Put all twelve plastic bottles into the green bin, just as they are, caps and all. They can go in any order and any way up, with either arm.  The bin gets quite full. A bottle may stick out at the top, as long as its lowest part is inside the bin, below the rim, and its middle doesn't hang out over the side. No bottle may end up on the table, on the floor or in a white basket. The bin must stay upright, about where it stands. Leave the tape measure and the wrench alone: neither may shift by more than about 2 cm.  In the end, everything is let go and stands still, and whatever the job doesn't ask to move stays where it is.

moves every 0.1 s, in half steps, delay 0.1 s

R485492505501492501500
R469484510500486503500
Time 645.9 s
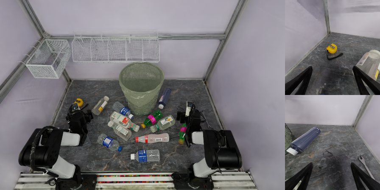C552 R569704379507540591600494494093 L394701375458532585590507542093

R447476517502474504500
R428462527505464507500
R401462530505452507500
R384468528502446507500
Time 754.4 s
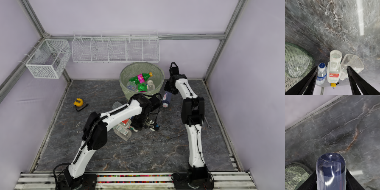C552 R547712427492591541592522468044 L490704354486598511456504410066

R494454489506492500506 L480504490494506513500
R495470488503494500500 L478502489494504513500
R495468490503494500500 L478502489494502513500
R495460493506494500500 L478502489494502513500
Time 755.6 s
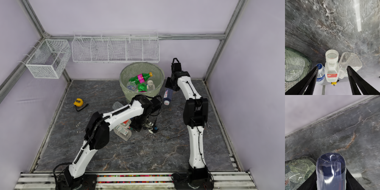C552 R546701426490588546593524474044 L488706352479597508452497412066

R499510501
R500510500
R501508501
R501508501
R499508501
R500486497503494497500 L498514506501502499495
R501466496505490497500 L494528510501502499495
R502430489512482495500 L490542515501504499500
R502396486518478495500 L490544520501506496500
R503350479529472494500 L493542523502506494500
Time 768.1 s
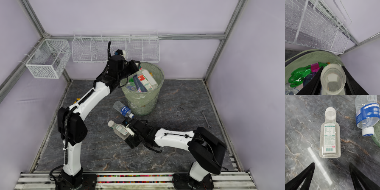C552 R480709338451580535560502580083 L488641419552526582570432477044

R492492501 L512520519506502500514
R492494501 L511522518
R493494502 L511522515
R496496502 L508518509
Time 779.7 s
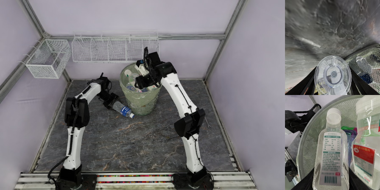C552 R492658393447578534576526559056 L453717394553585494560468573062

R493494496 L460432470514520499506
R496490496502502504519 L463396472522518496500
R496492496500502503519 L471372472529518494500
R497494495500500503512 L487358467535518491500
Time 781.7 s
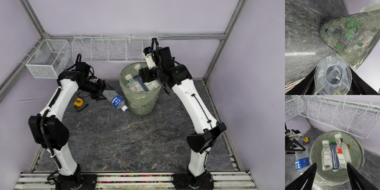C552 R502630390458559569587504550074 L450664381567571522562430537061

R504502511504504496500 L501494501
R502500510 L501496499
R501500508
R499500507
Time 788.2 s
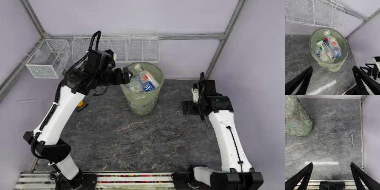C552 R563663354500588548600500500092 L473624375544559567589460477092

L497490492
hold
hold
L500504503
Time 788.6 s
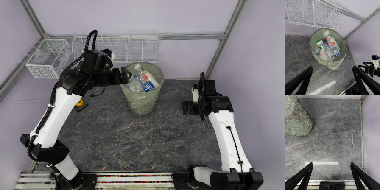C552 R563663354500588548600500500092 L472622374545558568588459476092

hold
hold
hold
hold
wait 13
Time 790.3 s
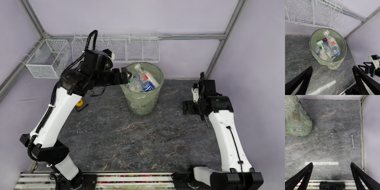C552 R563662354500588548600500500092 L472622374545558568588459476092

done
